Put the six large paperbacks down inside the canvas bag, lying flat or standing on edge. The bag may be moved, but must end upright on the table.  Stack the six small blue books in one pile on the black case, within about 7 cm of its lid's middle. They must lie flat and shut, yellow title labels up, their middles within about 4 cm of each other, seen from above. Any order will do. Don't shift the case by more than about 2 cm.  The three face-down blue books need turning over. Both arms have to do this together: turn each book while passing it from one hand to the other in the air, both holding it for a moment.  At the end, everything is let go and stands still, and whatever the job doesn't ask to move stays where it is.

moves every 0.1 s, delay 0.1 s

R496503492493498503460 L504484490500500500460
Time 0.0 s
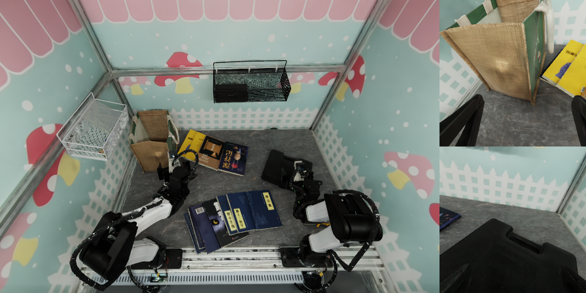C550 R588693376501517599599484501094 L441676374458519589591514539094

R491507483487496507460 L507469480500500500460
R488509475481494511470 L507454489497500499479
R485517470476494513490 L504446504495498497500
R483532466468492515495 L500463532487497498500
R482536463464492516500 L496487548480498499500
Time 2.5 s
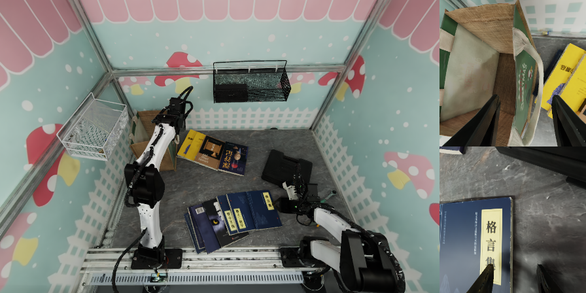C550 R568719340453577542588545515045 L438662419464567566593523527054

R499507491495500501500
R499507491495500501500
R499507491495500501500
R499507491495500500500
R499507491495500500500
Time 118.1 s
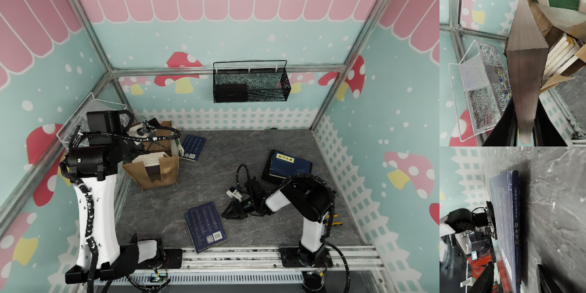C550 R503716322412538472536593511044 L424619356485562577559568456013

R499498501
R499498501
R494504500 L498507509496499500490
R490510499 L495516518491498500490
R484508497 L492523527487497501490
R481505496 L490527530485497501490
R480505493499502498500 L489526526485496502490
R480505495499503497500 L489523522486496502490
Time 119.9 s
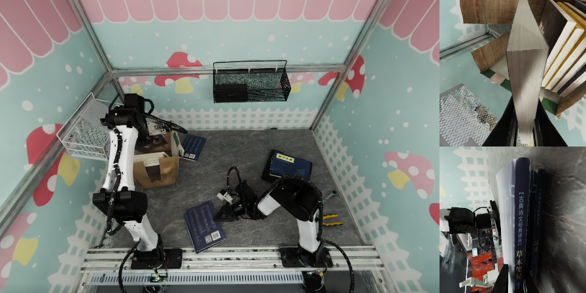C550 R492716319411535469532594513013 L419649382478587543532548419013

R503497502500503497490 L488551515481516505490
R505488502500503496490 L484553513482510498490
R507475503499503496490 L483550510483505493490
R509468503499502496490 L486544508485503492490
R511464505499503496491 L496533505488503493490
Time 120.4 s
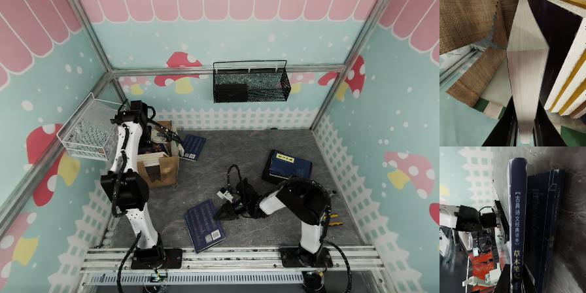C550 R493710319411535470532594513010 L413668389482594528517531407013

R511458505499502497492 L504527500489503495490
R509447514500503501492 L507523494490502496490
R507441523500505504492 L507521490491501497490
R509446536497510506492 L506518488491501497490
R510452542494512506492 L506516487491501498490
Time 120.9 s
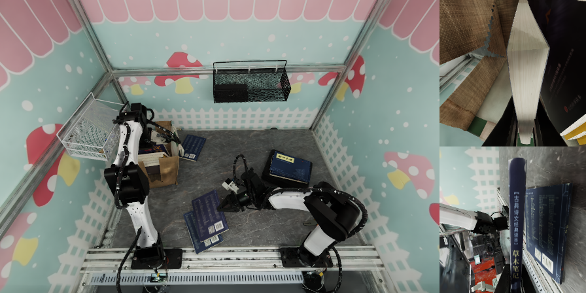C550 R497695325410538476537593508009 L411676394486596526517528405013

R510455546492514507492 L506512485491501498515
R508451548492514508492 L506511485491501498515
R507447549494514510492 L506511484491500498513
R506445549494514511492 L506512483490500498500
R506446550494515511492 L507500481493500498500
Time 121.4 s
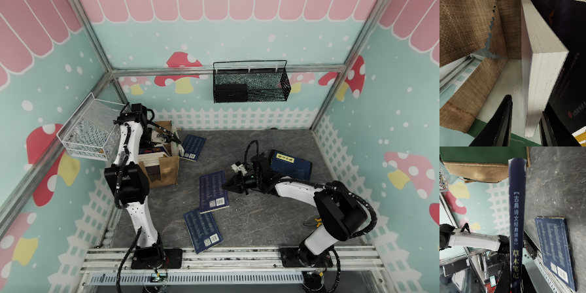C550 R502685343406534492534594493009 L411676394486595526517529406026

R506446551494515511492 L507488480497500499500
R506446554495516510492 L508467476509500501500
R507448556496517510492 L510447471520500503500
R508451558495518509492 L515430467531500504530
R509452558495518509492 L519421473539500505530
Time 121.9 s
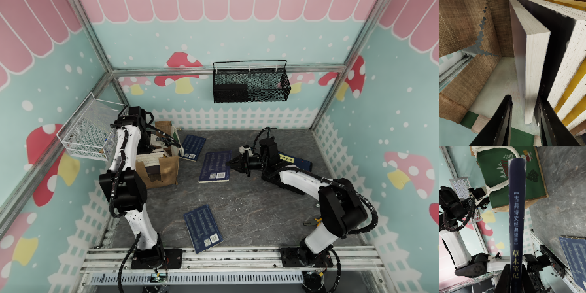C550 R506668365404525512522595476009 L413671385485594531516533407033

R505463541497513507492 L536438472535502502516
R502474524499508505492 L550458472529504499500
R499484509501504504492 L561475471523505496500
R498487505502502503492 L563481469520505495500
R497486505503501503492 L563480466520503494500
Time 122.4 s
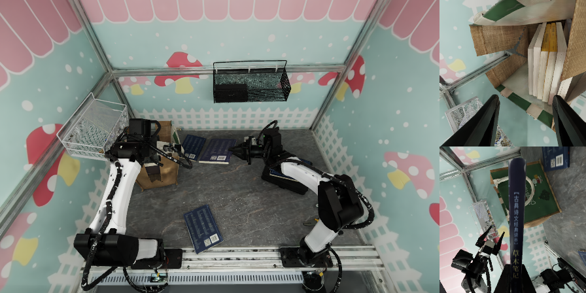C550 R509661377405523523515594468009 L430651372489576564508565425056

R498486505504501503492 L561478465520502493500
R498486505504501503492 L559478465519501492500
R498487504505501503492 L557479466519499491500
R498490503504500502492 L556481467519498491500
R499493501503500501492 L554481467519496491500
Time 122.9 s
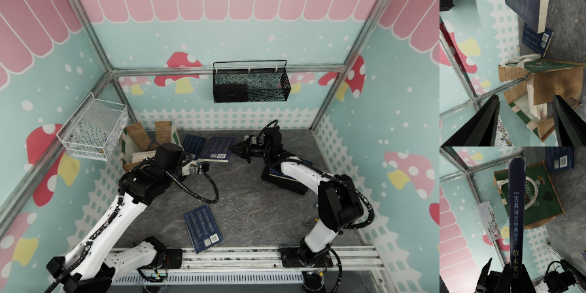C550 R508659378405521525512594468009 L465645353511558581499581442056

R499497500 L551484476521496490500
L549487485523496488500
L534499509522496488500
L520504527521496488500
L507496528516496489500
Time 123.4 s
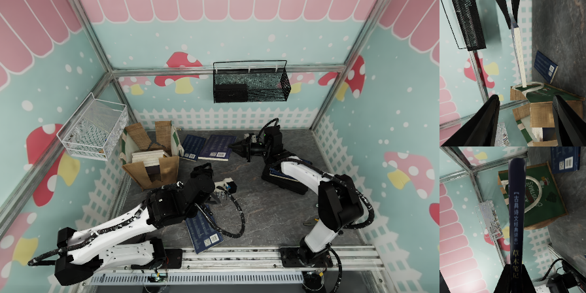C550 R508657379405519525511595470009 L489648343523540589499591460056

L504483518513497490500
L505473508510499491500
L503480504506499493500
L500488503504499496500
L499491502503498497500
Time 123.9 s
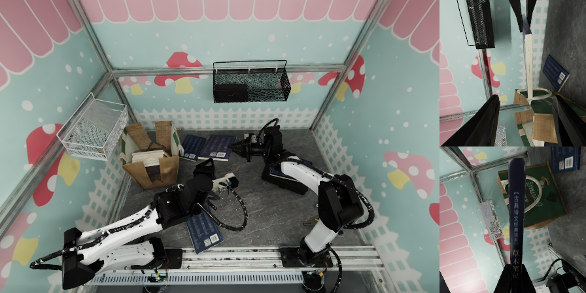C550 R508657378405519525511595470009 L491647348524528593506595470056

L498493502502498498500
L498496501
L497497501
L498498501
L498498500
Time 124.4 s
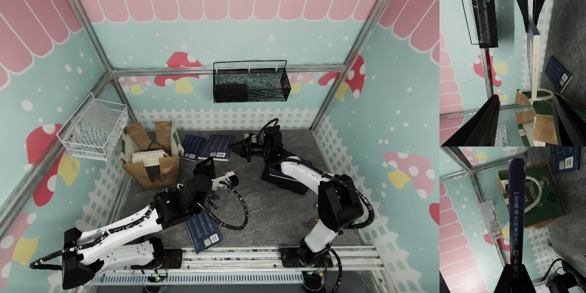C550 R508657378405519525511595471009 L491646349524526594508596471056

hold
hold
hold
hold
L503506509
L506514518500500499500
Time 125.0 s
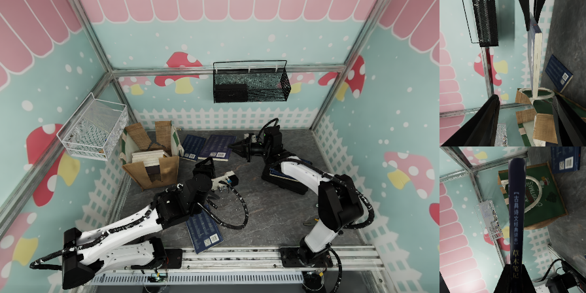C550 R508657378405519525511595471009 L490646349523526594508596472056

L509522526500500498500
L514529528
L515527526499503500500
L515519525500504499500
L514512524501504498500
